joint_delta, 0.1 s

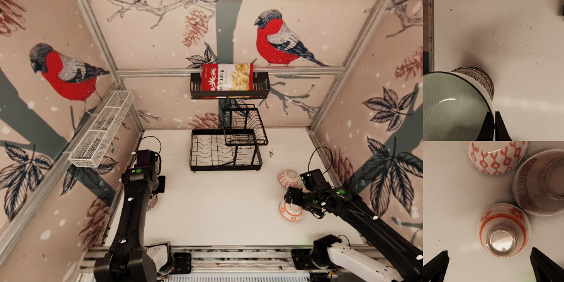R joints 17 53 40 -55 3 38, 197 -251 102, 35 7 -93, -33 -93 -19, 88. L joints 8 67 61 -63 -5 7, 251 357 167, 33 16 -93, 5 -99 -15, 3. Camera -107 112 855, 66 -1 -75, -3 -100 -2

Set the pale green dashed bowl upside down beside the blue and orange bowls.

R463512529497395502501 L461512544445574429497
